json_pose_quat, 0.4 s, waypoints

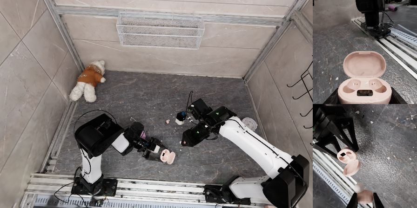R 185 -97 161, -10 37 -92, 57 -74 -36, 19. L 155 -2 57, -32 -93 -19, -92 36 -17, 59. Camera -84 40 869, 55 1 -83, 5 -100 3
{"right": {"position": [0.185, -0.097, 0.161], "rotation": [0.196, -0.932, -0.305, -0.013], "gripper": 0.019}, "left": {"position": [0.155, -0.002, 0.057], "rotation": [0.485, 0.389, -0.665, 0.413], "gripper": 0.059}}

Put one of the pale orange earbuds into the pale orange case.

{"right": {"position": [0.153, -0.044, 0.150], "rotation": [0.176, -0.947, -0.051, 0.264], "gripper": 0.016}, "left": {"position": [0.159, -0.004, 0.062], "rotation": [0.477, 0.388, -0.669, 0.418], "gripper": 0.049}}
